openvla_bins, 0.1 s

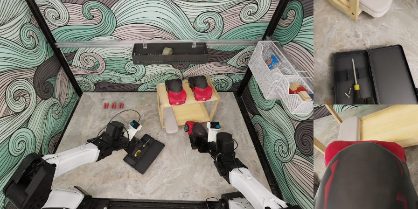R 210 160 821, -34 -30 89, 92 10 38, 89. L -92 188 850, 62 10 78, 69 42 -60, 3. Camera 859, -4 -66 -75

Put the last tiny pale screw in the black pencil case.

130 126 133 131 133 125 192 128 129 131 127 126 130 0
